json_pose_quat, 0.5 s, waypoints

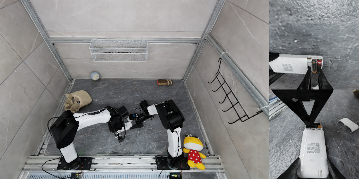R 254 -33 15, -29 81 -50, 94 35 1, 53. L 209 53 43, 2 -4 -100, -36 93 -4, 14. Camera -127 -60 893, 64 -1 -77, 0 -100 1
{"right": {"position": [0.254, -0.033, 0.015], "rotation": [0.406, -0.493, -0.713, -0.290], "gripper": 0.053}, "left": {"position": [0.209, 0.053, 0.043], "rotation": [0.006, -0.185, 0.983, -0.019], "gripper": 0.014}}

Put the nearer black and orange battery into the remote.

{"right": {"position": [0.250, -0.038, 0.004], "rotation": [0.396, -0.508, -0.718, -0.264], "gripper": 0.041}, "left": {"position": [0.208, 0.053, 0.040], "rotation": [0.000, -0.181, 0.983, -0.021], "gripper": 0.004}}
